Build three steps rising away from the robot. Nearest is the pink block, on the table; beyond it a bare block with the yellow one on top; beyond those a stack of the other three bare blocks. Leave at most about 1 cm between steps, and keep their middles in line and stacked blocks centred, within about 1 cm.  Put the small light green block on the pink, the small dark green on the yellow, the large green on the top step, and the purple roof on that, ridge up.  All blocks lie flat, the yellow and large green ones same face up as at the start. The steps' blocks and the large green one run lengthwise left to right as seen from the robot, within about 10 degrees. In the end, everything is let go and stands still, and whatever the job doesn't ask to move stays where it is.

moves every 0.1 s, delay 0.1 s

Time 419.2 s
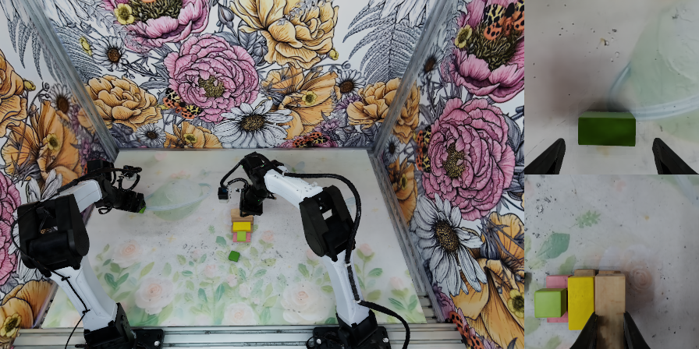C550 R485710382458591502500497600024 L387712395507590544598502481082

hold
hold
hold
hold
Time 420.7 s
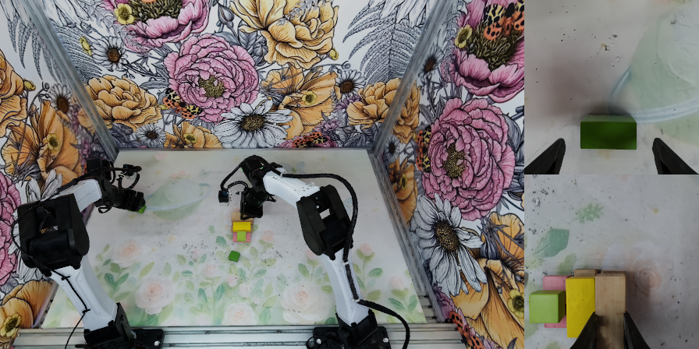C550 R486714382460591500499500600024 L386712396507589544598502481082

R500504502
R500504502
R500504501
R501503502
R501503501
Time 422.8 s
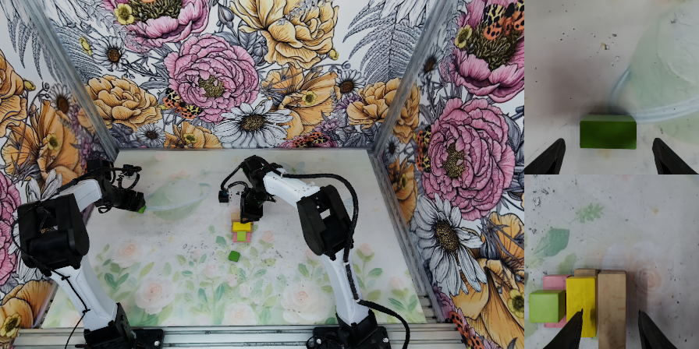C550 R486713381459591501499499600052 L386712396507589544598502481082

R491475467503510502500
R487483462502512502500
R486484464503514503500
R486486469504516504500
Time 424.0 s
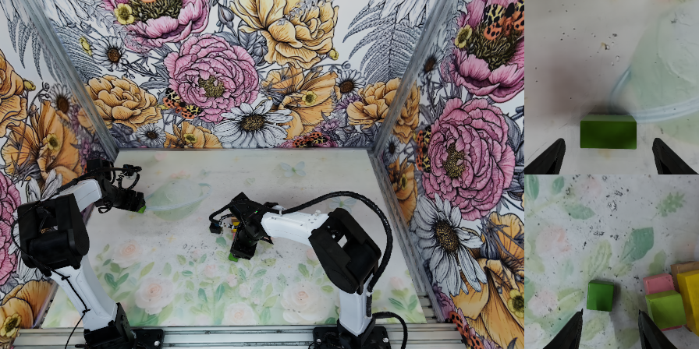C550 R482715351462592507523501597052 L386712396507589544598502481082

R491490499505507505500
R491490499505506505500
R491489500505506505500
R492489500505506505500
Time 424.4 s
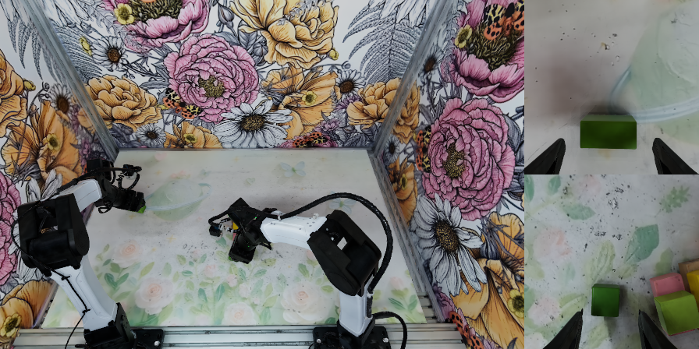C550 R482717349463592510527501596052 L386712396507589544598502481082

R492489500505506505500
R491488501505505505500
R492486503505504505500
R492484504505503505500
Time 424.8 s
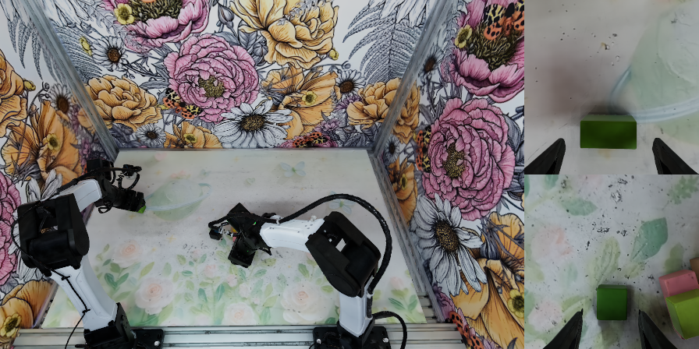C550 R482719348463592511530501595052 L386712396507589544598502481082

R493484505505503505500
R493484504505503505500
R493484504505502505500
R493483503505502505500
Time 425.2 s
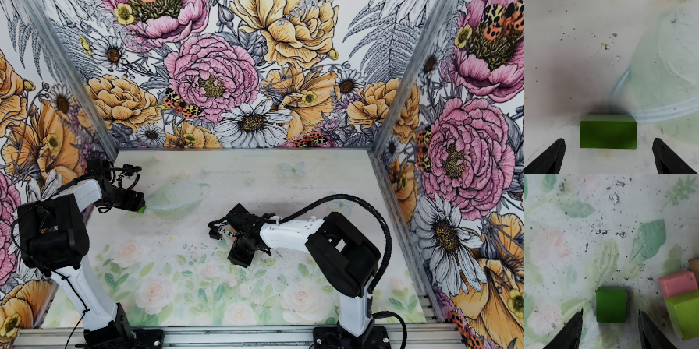C550 R481719348463592512531500595052 L386712396507589544598502481082

R493484504504502504500
R495490503503501503500
R498497502
hold
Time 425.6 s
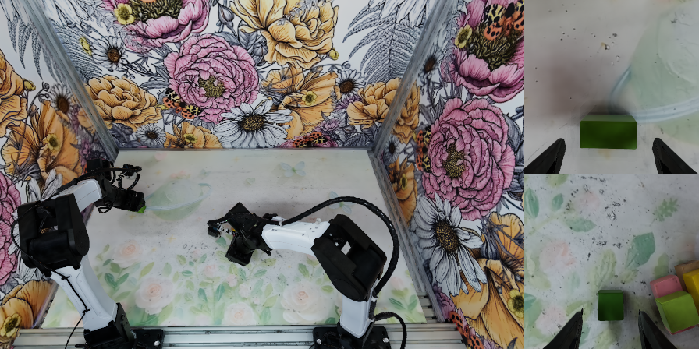C550 R480715349459590516533498594052 L386712396507589544598502481082

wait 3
R501507499499500499500
R501512499498500498500
R501514499498500498500
R501518499497500497500
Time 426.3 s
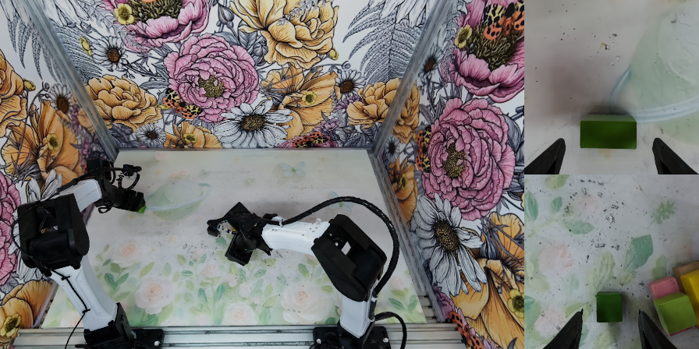C550 R479715349459590517533497594052 L386712396507589544598502481082

R502521498497500496500
R502523498497500496500
R502519498497500497500
R502518498497500497500
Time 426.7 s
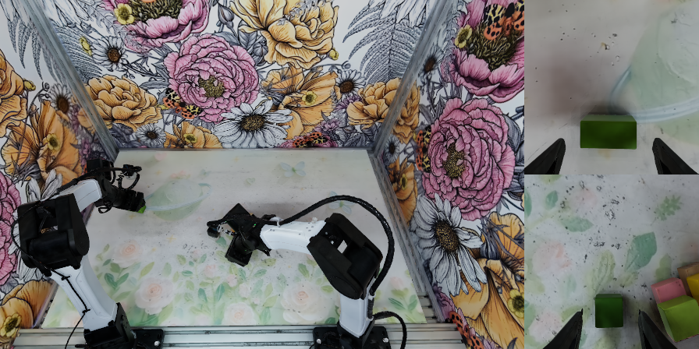C550 R479718349460590516533498594052 L386712396507589544598502481082

R503519498497500497500
R503518497497500497500
R503516497497500497500
R503514497497500497500
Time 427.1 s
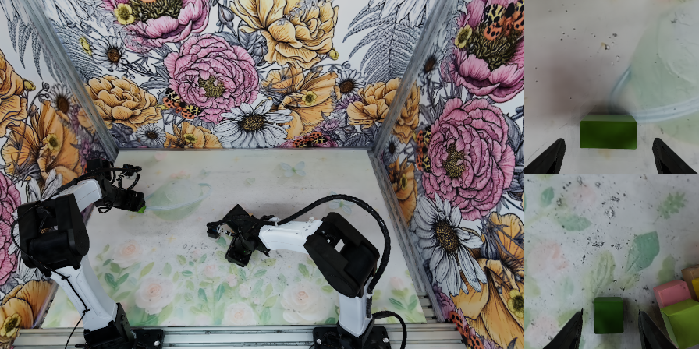C550 R479719350460590516533498594052 L386712396507589544598502481082

R503513497497500497500
R503513497497500497500
R503513498498500497500
R502511498498500498500
R501506499
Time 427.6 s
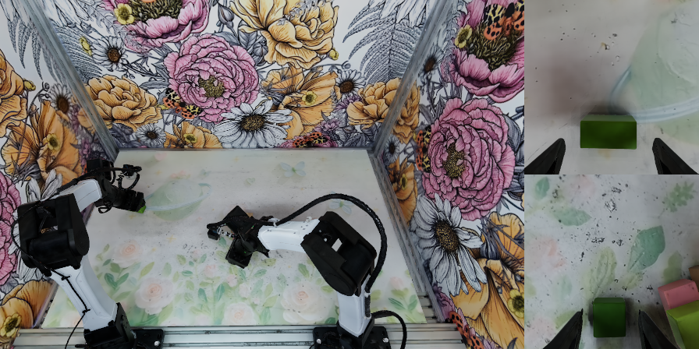C550 R480722349462591514533499594052 L386712396507589544598502481082

hold
hold
hold
R501500499500500500460
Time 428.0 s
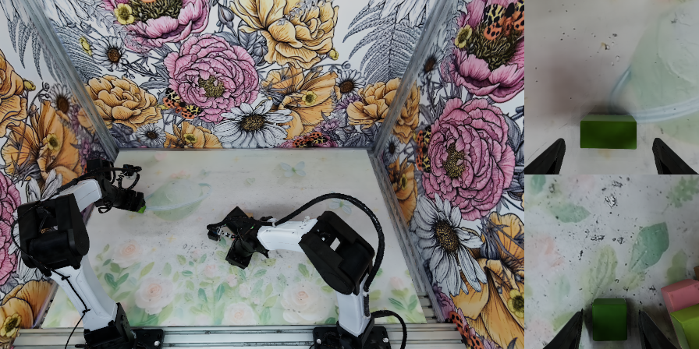C550 R480723349463592514533499594052 L386712396507589544598502481082

R500500499500500500460
R501500499500500500465
R501500499500500500474
R501497499500500500474
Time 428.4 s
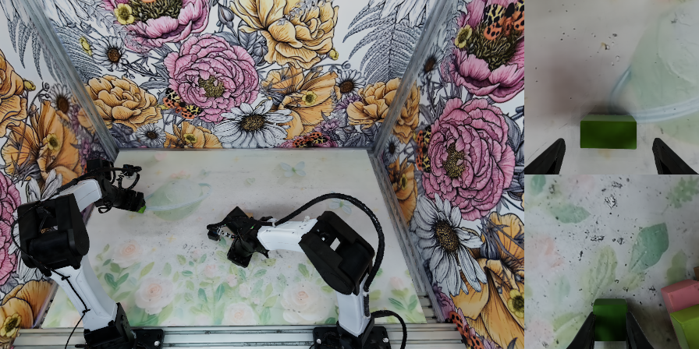C550 R480723349462592514533499594028 L386712396507589544598502481082

R501493499500499500474
R501480499502500502490
R501466499503500504490
R501461502503503504490
R501459506503507504490
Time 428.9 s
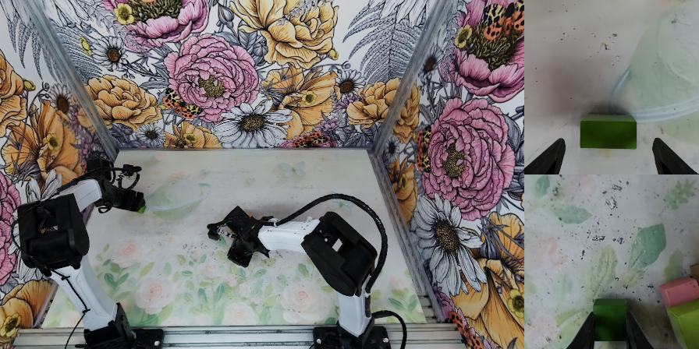C550 R480720349461591515533499594028 L386712396507589544598502481082

R502467510501515502490
R502471515500521501490
R502470519501526502490
R502470522501529502490
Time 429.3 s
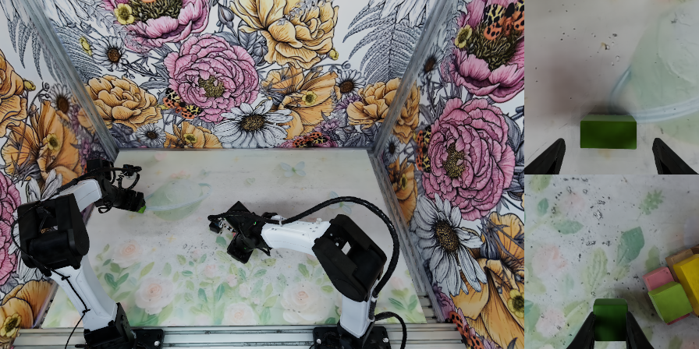C550 R481714351463591519545499589028 L386712396507589544598502481082

R503472523502530502490
R503473525502531503490
R504478525502531502490
R505482525501531502490
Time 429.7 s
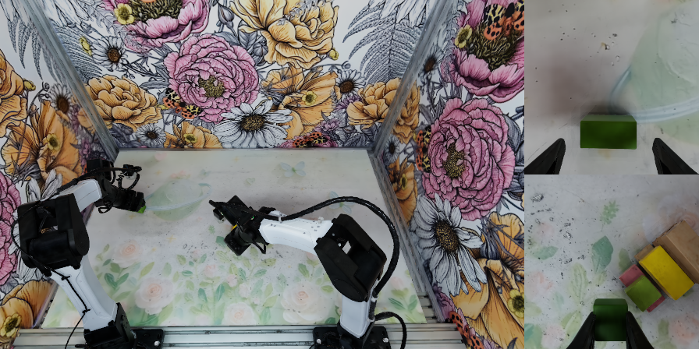C550 R481709356469591529568500574028 L386712396507589544598502481082

R506487526500531501490
R507492526500531501490
R509495526500532500490
R510496526500532500490
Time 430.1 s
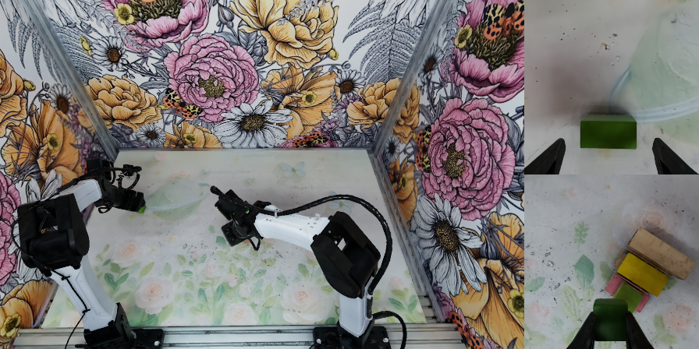C550 R481707362476590536585501552028 L386712396507589544598502481082

R508494520501524500490
R509495519501522500490
R510495518501521500490
R508495520501521500490
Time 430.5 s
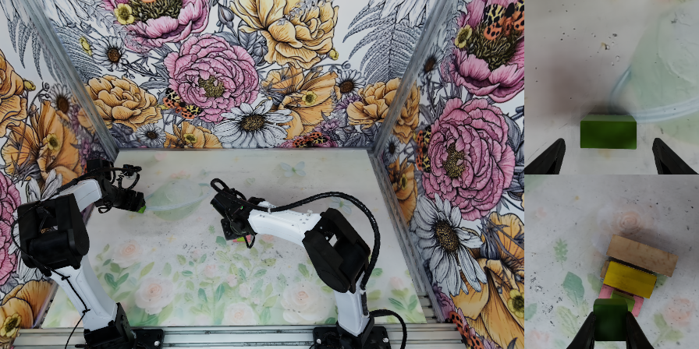C550 R482708367485591539595502532028 L386712396507589544598502481082

R508495517502516500490
R508496514502515499490
R508497513502514499490
R507498515502515499490
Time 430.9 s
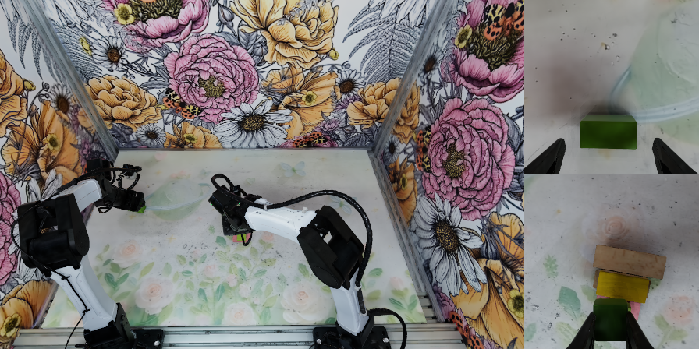C550 R483709369490591540598503517028 L386712396507589544598502481082

R507498516502516499490
R507496514502514499490
R507494512502510499490
R507493509502507499490
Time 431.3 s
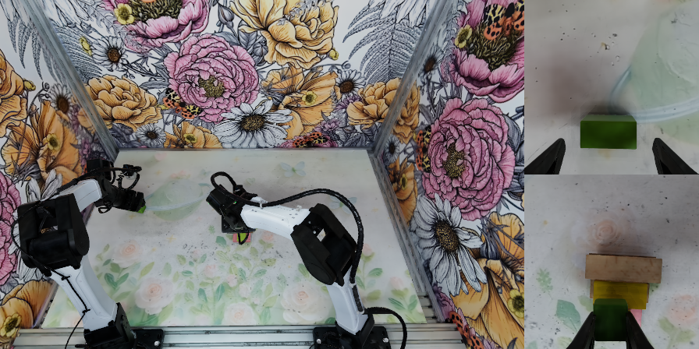C550 R483710372495591541600503506028 L386712396507589544598502481082

R506493509502504499490
R506492509503503499490
R505492509503503498490
R504493507502502498490
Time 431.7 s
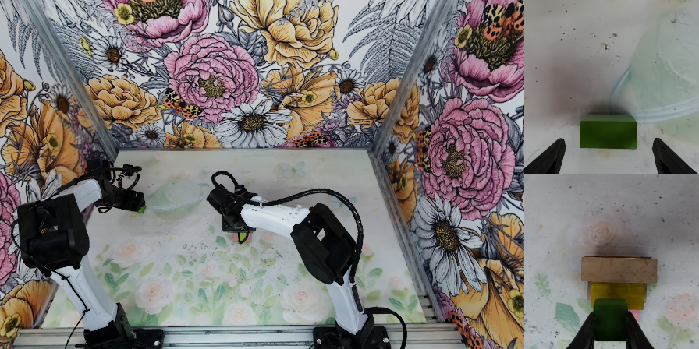C550 R484710372496591541600503503028 L386712396507589544598502481082

R502495505
R502499502
R503502499
R501502499
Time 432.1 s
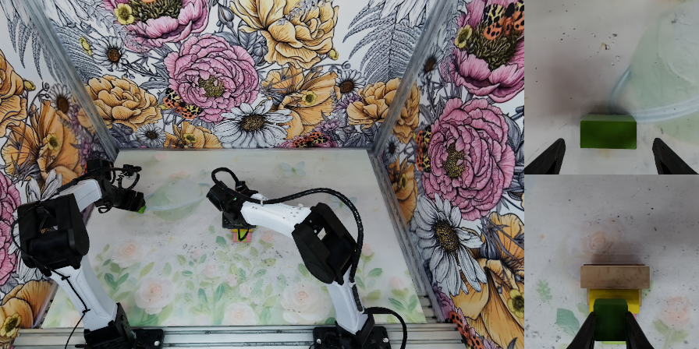C550 R485708374497590543600502501028 L386712396507589544598502481082

hold
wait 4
R500505500 L500507500499500500500
R500509500499500499490 L500512500498500499500
R500512500 L499516500
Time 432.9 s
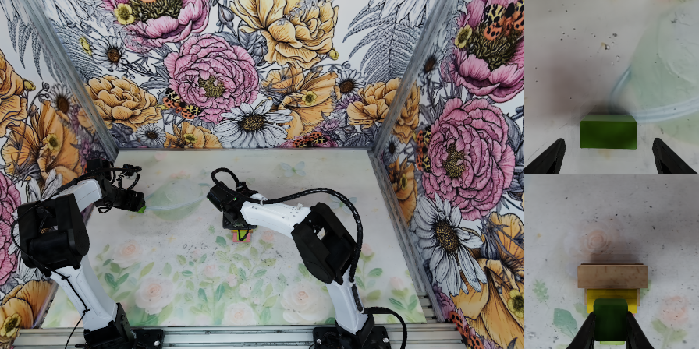C550 R485709374498590543600502501028 L386713396507590544598502481082

R500513500 L500517500497500499500
R499510500499500500490 L499513501
R499508501 L500511502
R499509500499500500490 L499509502499500500500
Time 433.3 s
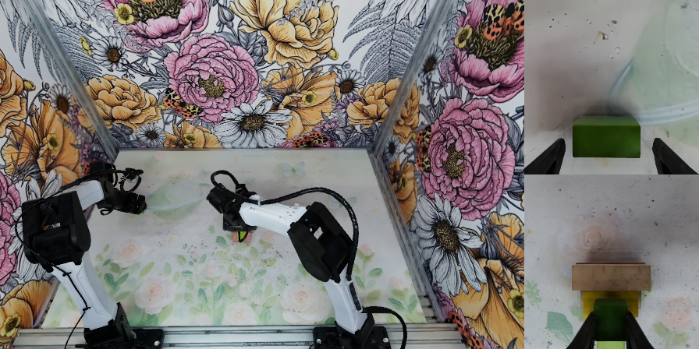C550 R485712374500591541600500501028 L386717395508591541598500481082

R499509500 L499510502
R499510500 L500511502
R499507501 L499509502
R499505501 L499506502
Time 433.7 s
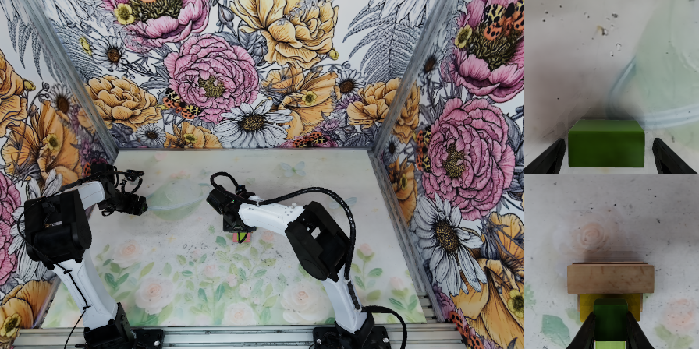C550 R485714374501591540600499501028 L386720395508591540598499481082

R500505500 L500504501
R500505499 L500504500
R500505499 L500504499
R501505499 L500504499
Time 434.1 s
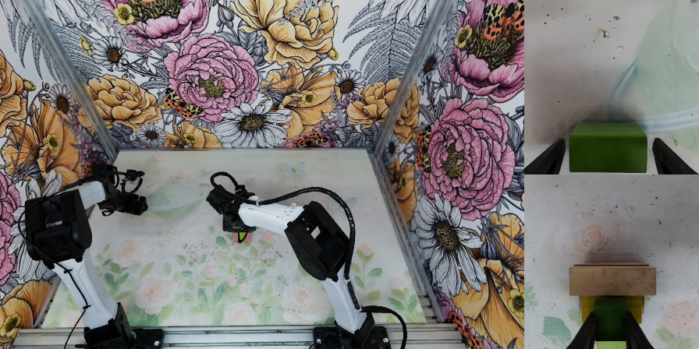C550 R485714374500591541600500501028 L386720396508591541598500481082

R501505498 L501504498
R501504498 L501503498
R500502499 L501503498
L501502497
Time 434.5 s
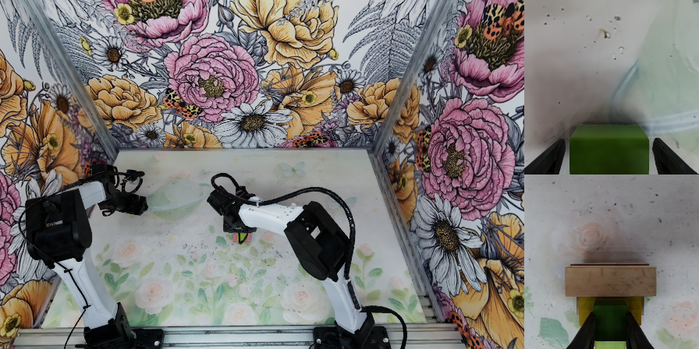C550 R485715374500591541600499501028 L386720396508591541598500481082

L501502497
L501502497
L501502498
hold
